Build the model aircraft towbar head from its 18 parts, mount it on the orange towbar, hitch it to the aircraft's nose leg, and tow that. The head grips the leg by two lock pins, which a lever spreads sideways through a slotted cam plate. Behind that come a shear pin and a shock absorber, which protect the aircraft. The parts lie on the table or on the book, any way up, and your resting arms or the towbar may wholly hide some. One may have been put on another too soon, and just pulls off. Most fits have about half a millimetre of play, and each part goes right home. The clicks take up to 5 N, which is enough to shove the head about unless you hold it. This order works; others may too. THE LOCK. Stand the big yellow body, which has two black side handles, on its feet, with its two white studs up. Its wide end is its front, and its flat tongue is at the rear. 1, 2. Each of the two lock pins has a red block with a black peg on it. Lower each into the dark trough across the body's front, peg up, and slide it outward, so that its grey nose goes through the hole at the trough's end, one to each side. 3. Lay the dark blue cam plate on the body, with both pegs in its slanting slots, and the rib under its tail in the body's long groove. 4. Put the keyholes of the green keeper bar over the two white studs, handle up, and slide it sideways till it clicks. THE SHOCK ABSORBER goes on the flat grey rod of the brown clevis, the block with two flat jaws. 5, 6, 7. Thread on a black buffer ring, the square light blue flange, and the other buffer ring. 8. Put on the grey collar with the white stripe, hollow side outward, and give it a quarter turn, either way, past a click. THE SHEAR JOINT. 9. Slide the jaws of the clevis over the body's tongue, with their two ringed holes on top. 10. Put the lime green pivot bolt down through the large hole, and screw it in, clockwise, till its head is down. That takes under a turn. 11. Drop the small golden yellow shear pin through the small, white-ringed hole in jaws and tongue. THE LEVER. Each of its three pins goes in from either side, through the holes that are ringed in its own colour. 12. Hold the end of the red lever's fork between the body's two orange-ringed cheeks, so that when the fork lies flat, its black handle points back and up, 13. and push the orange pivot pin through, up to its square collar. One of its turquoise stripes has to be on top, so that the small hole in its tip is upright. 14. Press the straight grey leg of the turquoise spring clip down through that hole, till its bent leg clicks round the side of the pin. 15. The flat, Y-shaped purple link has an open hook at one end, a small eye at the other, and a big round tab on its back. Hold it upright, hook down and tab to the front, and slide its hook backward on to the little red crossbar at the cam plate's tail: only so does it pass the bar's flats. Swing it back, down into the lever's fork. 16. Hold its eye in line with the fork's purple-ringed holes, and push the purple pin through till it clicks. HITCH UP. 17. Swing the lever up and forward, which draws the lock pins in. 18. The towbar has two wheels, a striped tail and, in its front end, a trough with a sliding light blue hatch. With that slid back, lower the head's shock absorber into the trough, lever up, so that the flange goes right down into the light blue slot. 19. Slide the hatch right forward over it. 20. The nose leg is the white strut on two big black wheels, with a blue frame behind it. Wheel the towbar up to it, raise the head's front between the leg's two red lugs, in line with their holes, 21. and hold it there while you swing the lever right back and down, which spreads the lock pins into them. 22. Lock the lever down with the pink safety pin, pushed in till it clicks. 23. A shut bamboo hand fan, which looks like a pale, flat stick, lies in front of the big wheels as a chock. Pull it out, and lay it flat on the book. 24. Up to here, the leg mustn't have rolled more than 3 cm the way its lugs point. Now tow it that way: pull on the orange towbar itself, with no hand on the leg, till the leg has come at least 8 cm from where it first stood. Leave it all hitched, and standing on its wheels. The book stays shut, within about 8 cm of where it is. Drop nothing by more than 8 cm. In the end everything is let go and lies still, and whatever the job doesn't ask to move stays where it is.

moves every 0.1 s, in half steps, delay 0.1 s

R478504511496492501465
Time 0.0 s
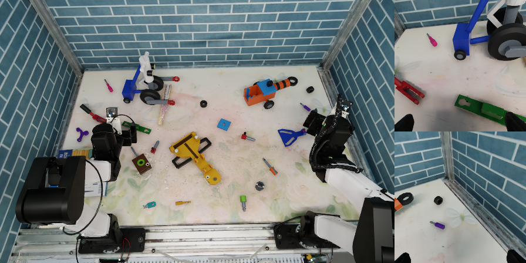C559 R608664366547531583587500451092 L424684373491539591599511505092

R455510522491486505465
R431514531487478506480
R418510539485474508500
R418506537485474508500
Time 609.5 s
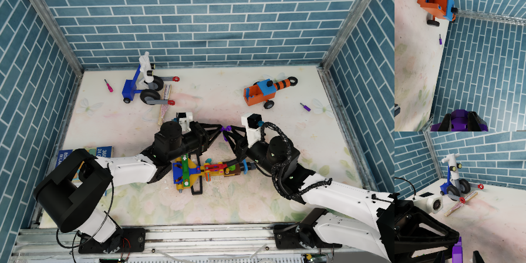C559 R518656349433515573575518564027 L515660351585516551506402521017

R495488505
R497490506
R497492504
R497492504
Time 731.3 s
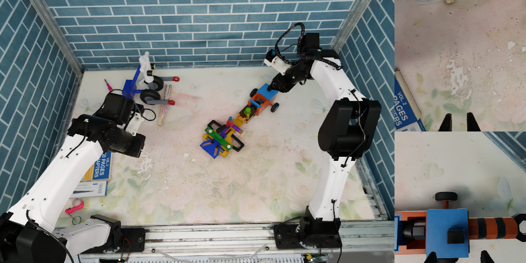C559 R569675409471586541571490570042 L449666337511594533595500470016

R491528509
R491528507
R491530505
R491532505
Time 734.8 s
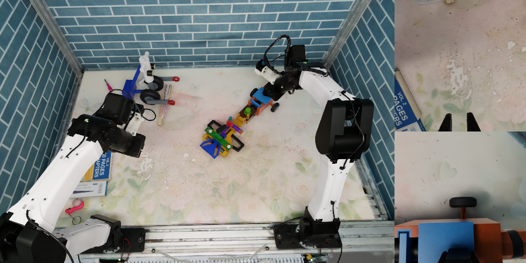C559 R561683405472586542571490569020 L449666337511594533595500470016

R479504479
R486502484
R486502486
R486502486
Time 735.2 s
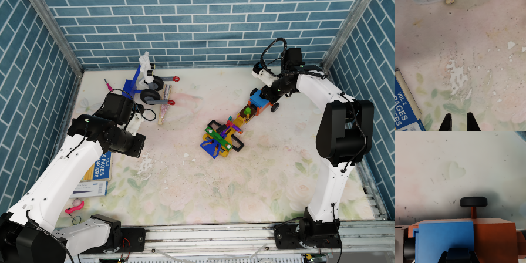C559 R560683404472586542571490569020 L449666337511594533595500470016

R482504481
R482504481
R486502486
R491502491
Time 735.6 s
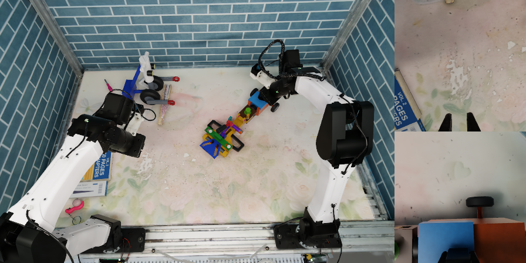C559 R558684402472586542572490569020 L449666337511594533595500470016

R493502493
R493502493
R493502493
R493502493
R493502493
R493502493
R493502493
R493502493500500500514
R493502493500500500511
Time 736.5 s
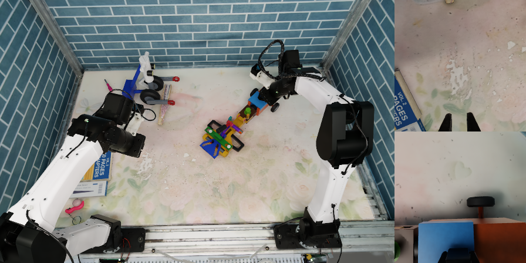C559 R557684402472586542572490569026 L449666337511594533595500470016

R493500493500500500508
R497496494
R501496494
R503496494
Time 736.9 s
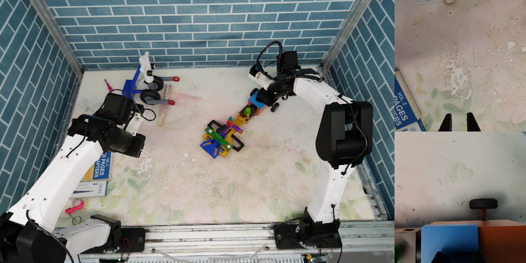C559 R557684402472586543572490569030 L449666337511594533595500470016

R503496494
R503496494
R513482492
R524468489
R516456476
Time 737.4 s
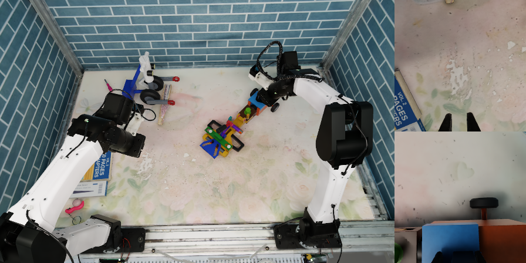C559 R557684401472587541572490569030 L449666337511594533595500470016

R499444464
R479444447506498503500
R463448434507498505500
R452458443507496509500
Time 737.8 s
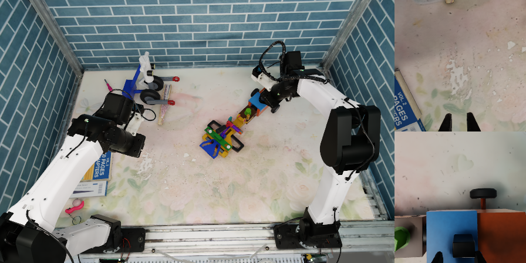C559 R559681394476587543573487567030 L449666337511594533595500470016

R435460442509492511500
R427466441510492516500
R439470443512496514500
R450468451518500515500
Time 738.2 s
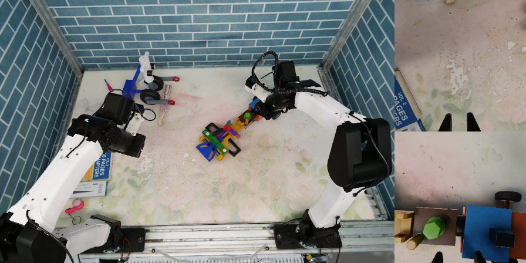C559 R548680378472588539570491571030 L449666337511594533595500470016

R454468457522500515500
R457470460522502515500
R461476460522502515500
R465480463522504515500
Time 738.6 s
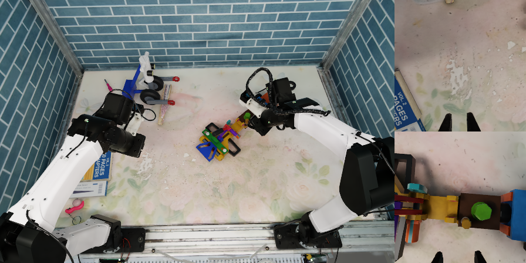C559 R542681365467585541569492572030 L449666337511594533595500470016

R469482463522504515500
R472488470522504515500
R477490479522504515500
R480490487520504513500
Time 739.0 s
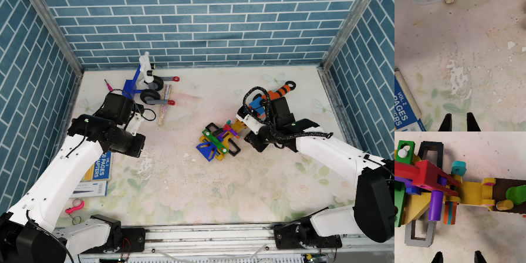C559 R539685353464583543569492572030 L449666337511594533595500470016

R480486495520504513500
R481480507520504513500
R484482514519504511500
R487484520517504510500
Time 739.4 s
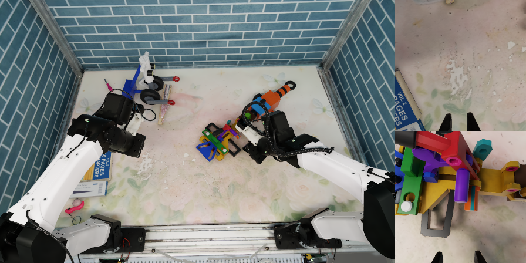C559 R538687349463581545569492572030 L449666337511594533595500470016

R489484523517504510500
R489484521515504510500
R487482520517502508500
R487482522517502508500
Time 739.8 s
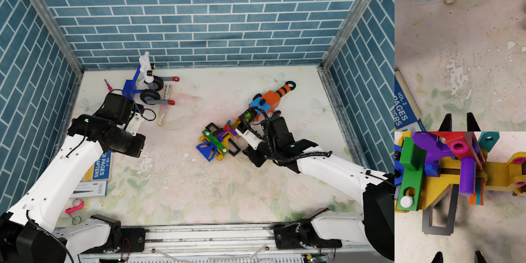C559 R538690347463581545570492571030 L449666337511594533595500470016

R487484520515502508500
R488478525515502508500
R488474527515502508500
R488470529515502508500
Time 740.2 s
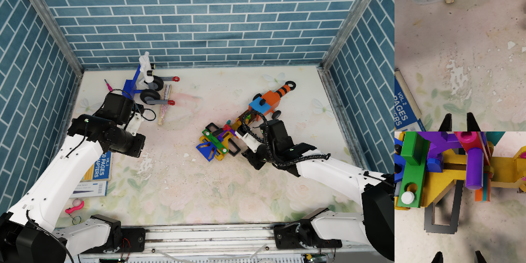C559 R538691347463581546570492571030 L449666337511594533595500470016

R488472529515502508500
R488472527513500508500
R488472527513500508500
R491474523511500508500
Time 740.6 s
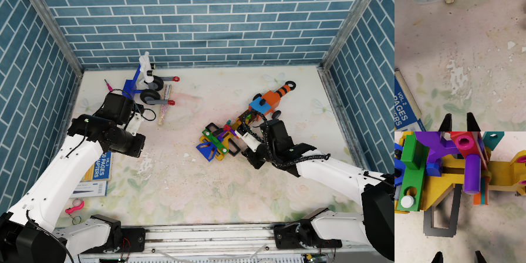C559 R538690348462579548570491570030 L449666337511594533595500470016

R493478519509500505500
R494482513505500505500
R495488509
R495490505
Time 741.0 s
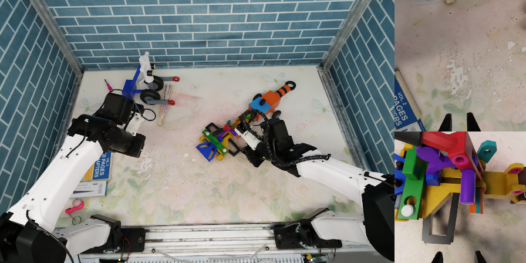C559 R537689349461577550571490570030 L449666337511594533595500470016

R495492503
hold
hold
hold
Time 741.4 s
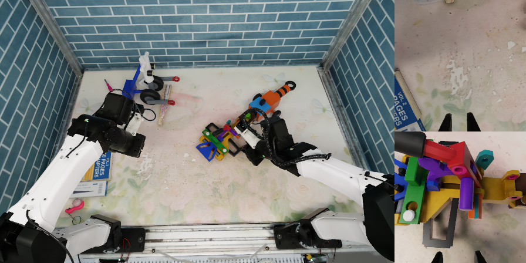C559 R536687350459576551570490570030 L449666337511594533595500470016

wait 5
R502504498
R502504498
hold
hold
hold
R497520506500500498532
R492534511500500498532
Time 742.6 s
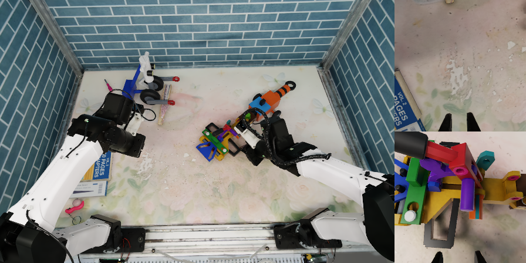C559 R536687350459576551570491571044 L449666337511594533595500470016

R490544515500500498517
R490542513
R490534511
R493530507
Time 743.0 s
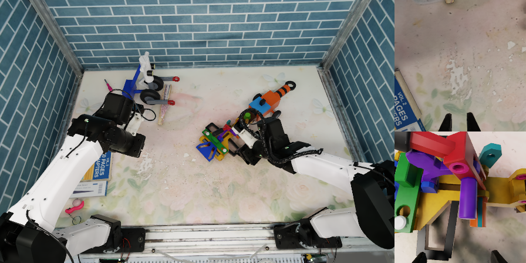C559 R535692352459576550570491571061 L449666337511594533595500470016

R495532505
R498528502
R498528500
R500534498
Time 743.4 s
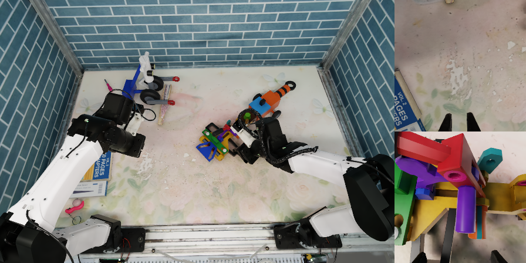C559 R534693354458575552570490570061 L449666337511594533595500470016

R498538498
R501538494
R503536490495502495500
R506534487495502495500
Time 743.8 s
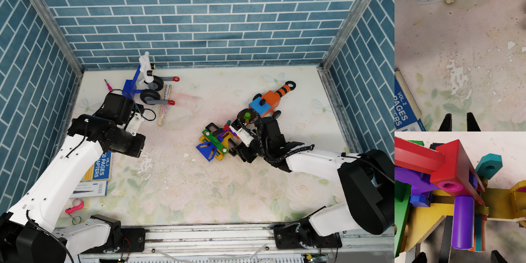C559 R533694356458574553571490570061 L449666337511594533595500470016

R506534483493502493500
R506532483493502493500
R506532483493500493500
R506532483493500493500
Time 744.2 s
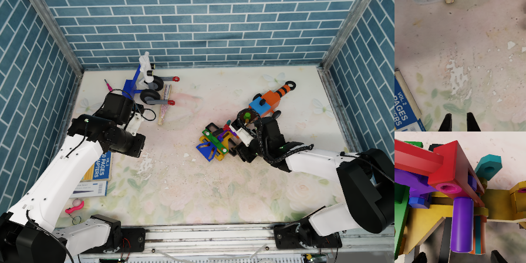C559 R532694356458573553571491570061 L449666337511594533595500470016

R506532483493500493500
R509530481493500493500
R511526481493500493500
R513526482491500493500
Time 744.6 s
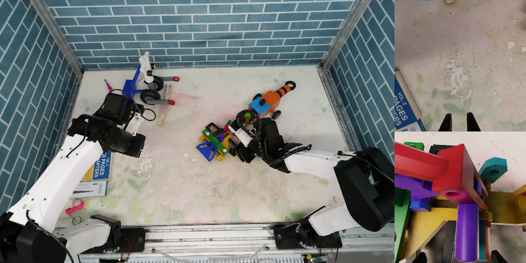C559 R532695356457572554571490570061 L449666337511594533595500470016

R513526482491500493500
R512512488493500495500
R509498493496502497500
R512498490
R514498486495502495500
R519498482493500493500
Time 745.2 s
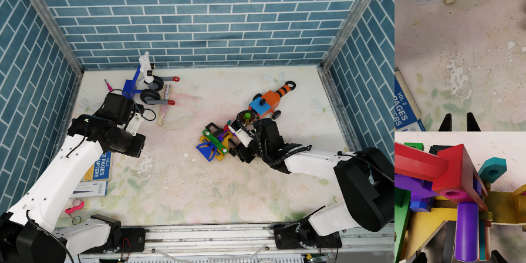C559 R532695356457572554571490569061 L449666337511594533595500470016

R519498480493500493500
R519498478493500493500
R519500478493500493500
R514506484493500493500
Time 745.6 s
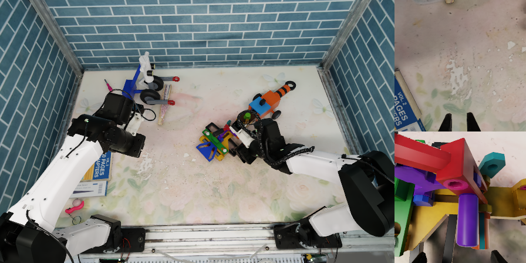C559 R533694355458573553571491570061 L449666337511594533595500470016

R510512487495500495500
R508514489495500495500
R507518491495500495500
R505524495495500495500
R505524495495500495500
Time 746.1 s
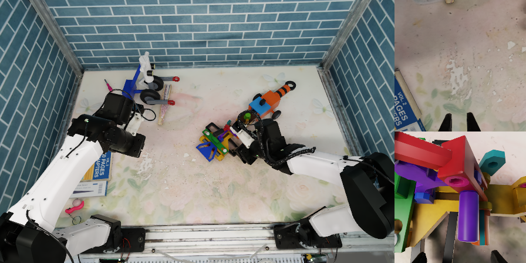C559 R533694355458573553571490569061 L449666337511594533595500470016

R505526495495500495500
R507530493493500493500
R507528491493500493500
R510526487491498493500
